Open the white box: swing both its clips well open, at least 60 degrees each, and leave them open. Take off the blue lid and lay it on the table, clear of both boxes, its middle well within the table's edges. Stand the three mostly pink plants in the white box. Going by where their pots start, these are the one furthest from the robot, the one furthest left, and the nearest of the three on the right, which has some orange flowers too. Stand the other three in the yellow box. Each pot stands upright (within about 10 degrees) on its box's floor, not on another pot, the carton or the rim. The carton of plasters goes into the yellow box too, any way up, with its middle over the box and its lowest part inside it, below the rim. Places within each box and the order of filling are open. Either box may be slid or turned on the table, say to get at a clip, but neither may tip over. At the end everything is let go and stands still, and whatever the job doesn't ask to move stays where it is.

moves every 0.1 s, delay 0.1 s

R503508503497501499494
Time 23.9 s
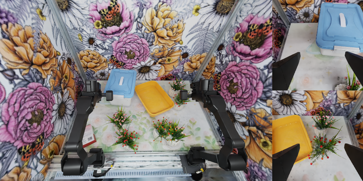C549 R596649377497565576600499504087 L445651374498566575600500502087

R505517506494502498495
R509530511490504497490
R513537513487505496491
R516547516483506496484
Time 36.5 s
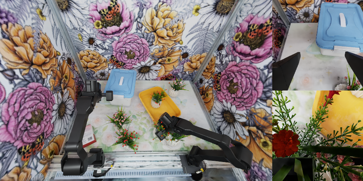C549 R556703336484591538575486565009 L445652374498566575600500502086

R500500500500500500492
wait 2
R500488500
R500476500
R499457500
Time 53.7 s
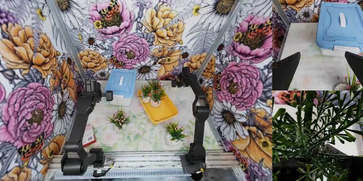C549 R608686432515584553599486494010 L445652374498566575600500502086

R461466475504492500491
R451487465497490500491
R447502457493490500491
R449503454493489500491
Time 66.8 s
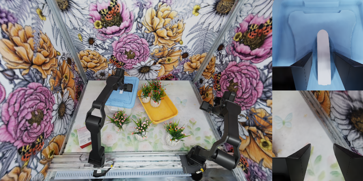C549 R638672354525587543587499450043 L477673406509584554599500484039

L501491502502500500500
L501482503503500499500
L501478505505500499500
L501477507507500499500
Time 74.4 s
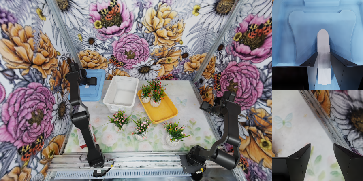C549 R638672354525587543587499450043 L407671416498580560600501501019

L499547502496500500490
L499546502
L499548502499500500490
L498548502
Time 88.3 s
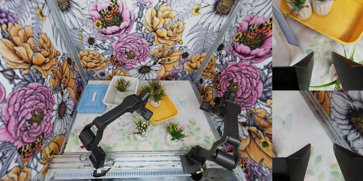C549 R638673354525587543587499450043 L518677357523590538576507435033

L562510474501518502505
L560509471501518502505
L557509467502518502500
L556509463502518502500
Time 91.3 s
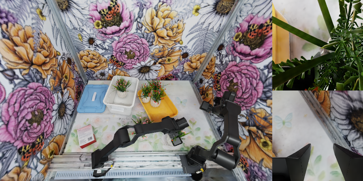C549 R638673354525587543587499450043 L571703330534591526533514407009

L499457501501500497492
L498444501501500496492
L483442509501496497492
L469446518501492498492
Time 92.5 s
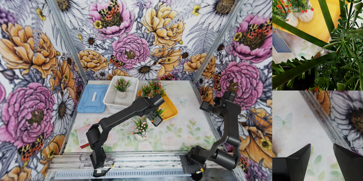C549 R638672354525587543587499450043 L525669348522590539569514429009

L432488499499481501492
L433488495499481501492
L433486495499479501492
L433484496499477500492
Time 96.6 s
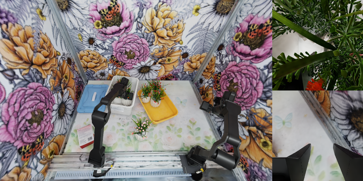C549 R638672354525587543587499450043 L475702407494591542598514484027

L500463492500500499500
L500452484499500497500
L500446471499500494500
L501445463499500491500
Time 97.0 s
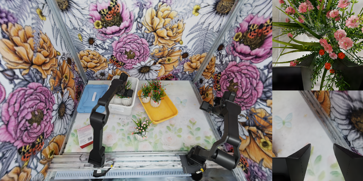C549 R638672354525587543587499450043 L475687403496591541598511484027

L499456452499500492500
L497464445498500494500
L493482438499501497500
L492494435
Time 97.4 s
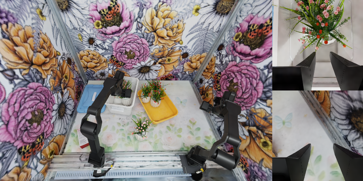C549 R638672354525587543587499450043 L474669383505591540599502484027

L502505434499505499500
L513508435498510498500
L531513444497519498505
L544516453496525498505
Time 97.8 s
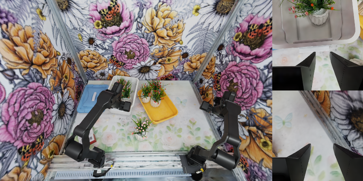C549 R638672354525587543587499450043 L477670357511592538597499474028

L552518459496529498505
L553518460496530497500
L550519456495531498506
L547520452495531499500
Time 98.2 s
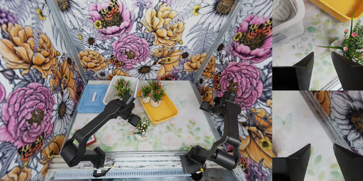C549 R638672354525587543587499450043 L497677341527593525579493439034

L540519451495529499505
L534517452496527500500
L524513462497520500500
L516509471498515500500
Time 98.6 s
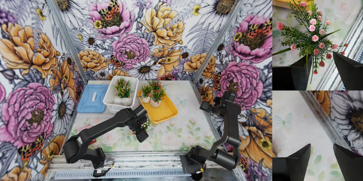C549 R638672354525587543587499450043 L513684322534594507550488414040

L507505486498507500500
L502502496
hold
hold
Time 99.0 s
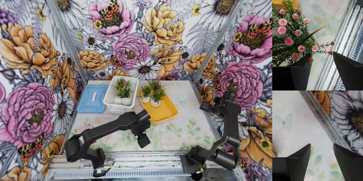C549 R638672354525587543587499450043 L516686317534594501541486410040

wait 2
L506509503
L511519506
L511532507
L509539505
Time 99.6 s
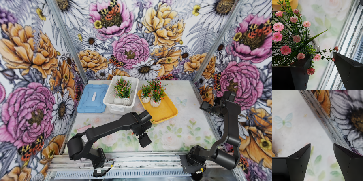C549 R638672354525587543587499450043 L518691318534594501541486410040

L505535503
L502527501
L500514500501499500460
L500505500501499500460
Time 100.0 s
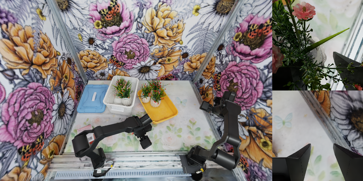C549 R638672354525587543587499450043 L520704319534594501541486410032

L499500501500500500475
L500500500500500500492
L500500500500500500492
L500500500500500500492
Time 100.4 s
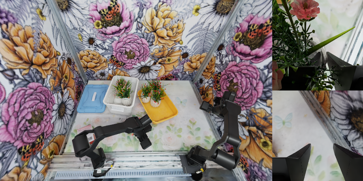C549 R638672354525587543587499450043 L520704319534594502542486410009

hold
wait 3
L500488500
L500476500
L499457501
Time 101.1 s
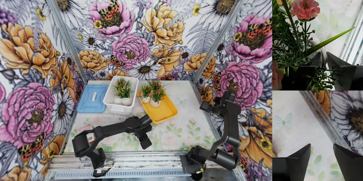C549 R638672354525587543587499450043 L520702319534594501542486410009

L499445501
L487440511501492499492
L476442521500485499492
L460454530500476500492
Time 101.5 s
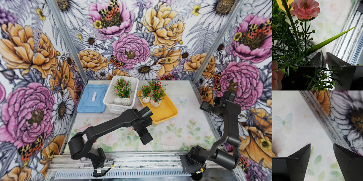C549 R638672354525587543587499450043 L517681322534594504547486413009

L451466533500472500492
L444474533500468500492
L442474530500467499492
L447474536501467499492
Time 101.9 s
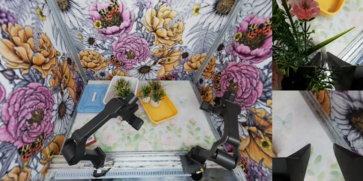C549 R638672354525587543587499450043 L497667335530594517578487438009

L453475543501468499492
L468479555502475499492
L481483563502483499492
L490487568503489499492
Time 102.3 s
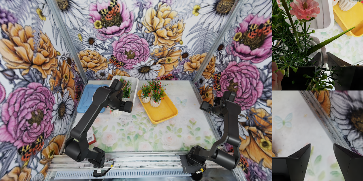C549 R638672354525587543587499450043 L481658353522593529595486473009

L493489568503492499492
L494505561502495500492
L493519554501496500492
L496542534498498500492
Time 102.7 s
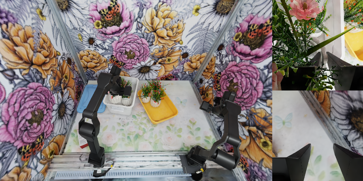C549 R638672354525587543587499450043 L477658379518592534598487483009

L500557518497500500492
L503562509497501501492
L502557508
L501550506
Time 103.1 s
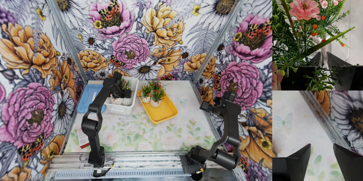C549 R638672354525587543587499450043 L477680386518594530598486485009

L501545505
L500535503
L500529502
L500521501
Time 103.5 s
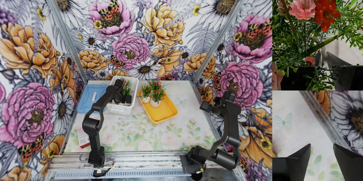C549 R638672354525587543587499450043 L478697388518594530598486484009

L500518501
L500509501
L500502501
hold
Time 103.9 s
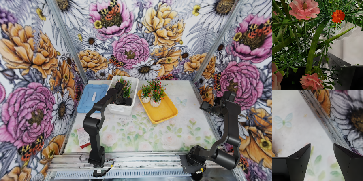C549 R638672354525587543587499450043 L478703388518594530598486484009

hold
L500499500500500500519
L500499500500500500519
L501499500500500500517
hold
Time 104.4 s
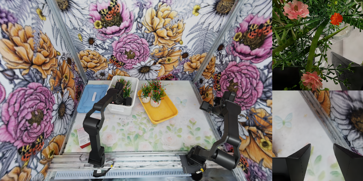C549 R638672354525587543587499450043 L478703388518594531598486484028

hold
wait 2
L500489500
L499479499
L498459499500500502500
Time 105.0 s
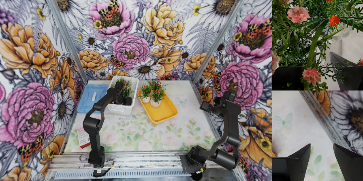C549 R638672354525587543587499450043 L478700388518594530598487484026

L497445498501500504500
L494436493501500507500
L491435487501500510500
L489455465501500508500
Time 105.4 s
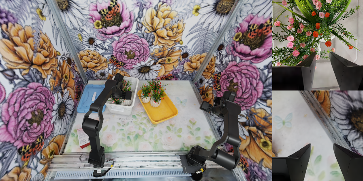C549 R638672354525587543587499450043 L476679386511595531599494484026

L490474445501500505500
L479495439500501503500
L470504442499503502500
L452514458498507504509
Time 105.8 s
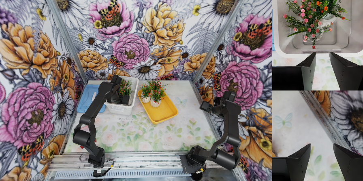C549 R638672354525587543587499450043 L469669366504595532599501483026

L442517473497511506509
L435520483496516508510
L435520486496520508506
L436521482494523508511
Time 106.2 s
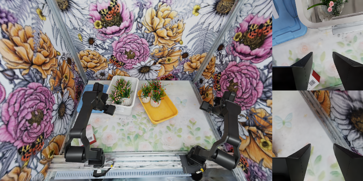C549 R638672354525587543587499450043 L446676355502596526594508466040

L438521477493524508507
L442522470492526507511
L444523465491526507507
L449523458490526506511
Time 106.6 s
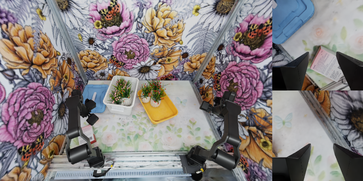C549 R638672354525587543587499450043 L421684345500599517576511436055

L453523453490525505507
L460523451490522503511
L466522451491519502506
L477517461493512501507
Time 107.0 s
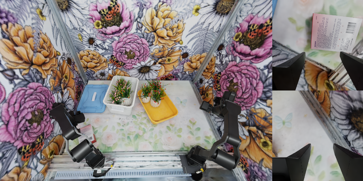C549 R638672354525587543587499450043 L404693327499600504550504414069

L485513469495507500500
L494506485498503500500
L498502495
hold
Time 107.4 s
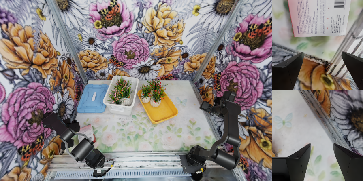C549 R638672354525587543587499450043 L399697316499600498542499409073

hold
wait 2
R491502506500495500500 L500511501
R481505511499490500500 L500521502
R464507517499482500495 L501531503
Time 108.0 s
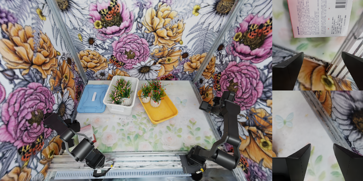C549 R636673355524587543588499453043 L399700317499600499542499409073

R454509520499477500495 L501536504
R443511519499473500495 L505532505
R438511517498472500500 L508524505
R434512511498470500493 L513512508501505498500
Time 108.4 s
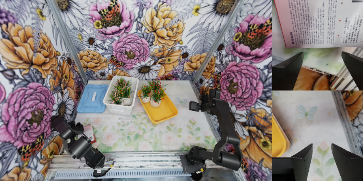C549 R616677362508588547599499484033 L400712319499600499542500409073

R434512506499470500500 L516504512501510496500
R434512499499470500493 L522500518502519492500
R434511495499470500500 L526500522503526490500
R435512488498471499493 L536501519503525488500
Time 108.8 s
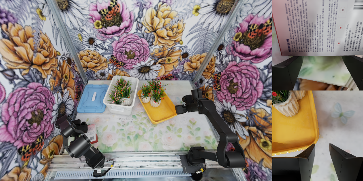C549 R590681364489589545597499526024 L407714324506600500525499403073

R435512484498470499500 L542500515502520487500
R437512478499470499492 L546500508501511487500
R440512474499470499500 L547500504500505488500
R443512467499470499493 L547501501500502490500
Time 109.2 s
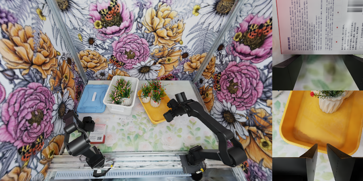C549 R564686356473590535578499563014 L424714329523597500501500400073

R444512462499470499500 L547500500500500492500
R449512458499470499495 L547500500500500493500
R452512455499471499500 L546500501500500494500
R457516457499474499500 L546500500500501495500
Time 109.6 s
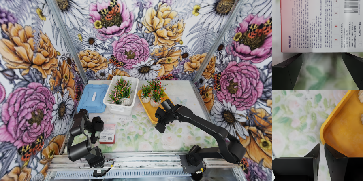C549 R543691340462590520545499589005 L443714329534594499500499400073

R460521459499476499500 L546500500501501496500
R466527473500485499495 L547499499502501497500
R470531484500491500495 L547499498503501498500
R474533494500497500500 L546498497503501498488
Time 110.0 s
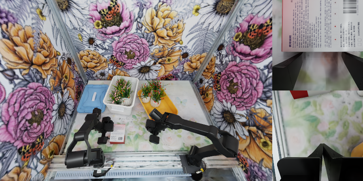C549 R528700326459591508518500598000 L461714329537593501499501400073

R477533499 L545497497504500499488
R478523500 L540497497503500499488
R479513500 L537497498502500499494
R482505501 L531497498501500499489
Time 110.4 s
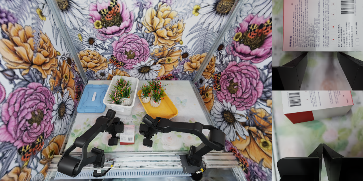C549 R519711325460591507517500599000 L478714328538592504498505400051

R485501500 L528497497
R487499501 L515499498
R486499501 L505499499
R491499500
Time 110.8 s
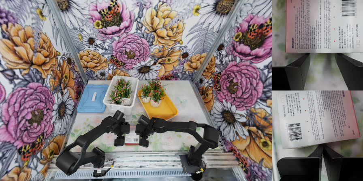C549 R514712325461592507517499599000 L486713328538592505499506400045

R496499500
R497498499 L502499500
R497499499 L502499500
R496499499 L502499500
R497499499 L502499500
R497499499 L502499500
R497498499 L502499500
R497498500 L502499500
R497499500 L502499500
R497499499 L502499500
R497498499 L502499500
R497498499 L502499500
R496499499500501502500 L503499500
R495499499500502502500 L503499500501503499500
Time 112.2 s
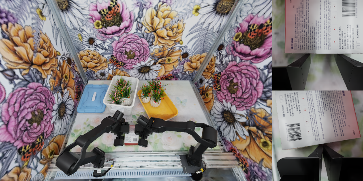C549 R513712326461592508518499598000 L485713328537593505499506400044

R499490499 L506491500
R503482499 L509482500
R506474501 L513474500
R509471502 L515472500500499499500
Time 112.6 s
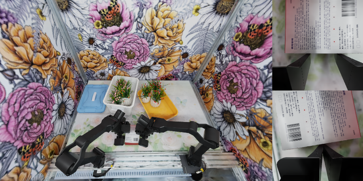C549 R515709325462592508520500598000 L487709328537593505497507400044

R519470506500496501500 L525472501499496499500
R527471509501492501500 L534472502499494498500
R533472512501490501500 L539472503500492498500
R534472512501490502500 L541473503500491498500
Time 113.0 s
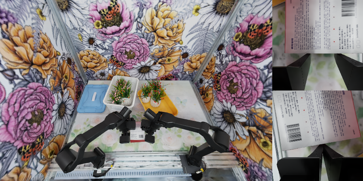C549 R525698328462592506514500599000 L497699329536593508504507400044

R535474513500490502500 L543474505500490498500
R536477513500489501500 L543477505499490499500
R537484517501489501500 L544484510499491499500
R537490521501490501500 L545490514500492498500
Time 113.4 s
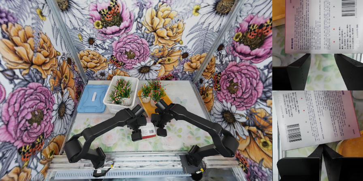C549 R540689334461592500501500600000 L513690331535593512518506402044

R537496524500490501500 L545494517500492498500
R537498524500490501500 L545496517500491498500
R535498526500490501500 L543496520500492498500
R533498528500491501500 L541496523500493498500
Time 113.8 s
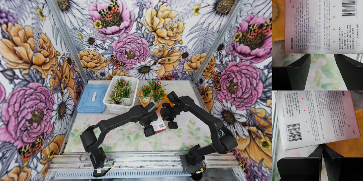C549 R556688344462592495488501599000 L529689338533593516530506405044

R527498533500493501500 L534496531501495498500
R521498538500495502500 L528497537501496499500
R513498541 L520496542
R508498543 L514496544
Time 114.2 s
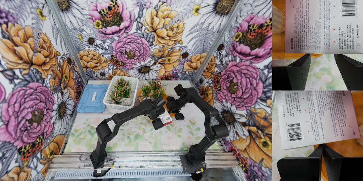C549 R567688359461592492480500598000 L541689350532593519537506407044

R506499543 L511498544
R506501543 L512499544
R503515528 L509513530
R500528514 L506527516
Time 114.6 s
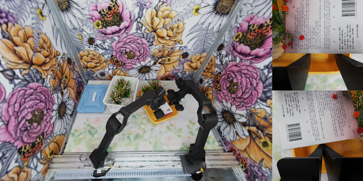C549 R571689376461592492479500598000 L545690367532593518537506407044

R498534504 L504534505
R497532501 L503532503
R496528499 L503526501
R496524499 L503523501
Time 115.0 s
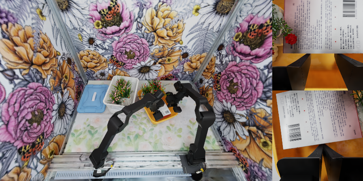C549 R572702379461592492479500598000 L545703370532593518537505407044

R497519499 L503517500
R497516499 L503514500
R497508498 L503506501
R497503498 L503501500
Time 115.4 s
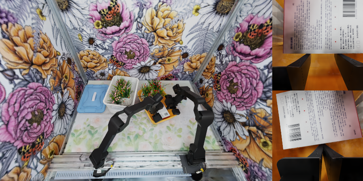C549 R572709379461592492479500598000 L545710370532593518537505407044

R497500499 L503498500
R497499499 L503498500
R496499499 L503498501
R497499499 L503498500
R497499498 L503497500
R497500499 L503498500
R496499499 L503498500
R497499498 L502498501
R497500499 L503497500
R497500498 L503498500
R497500498 L503498500
R500499500 L500497499
R502498501 L497497499
R504497502 L496496498
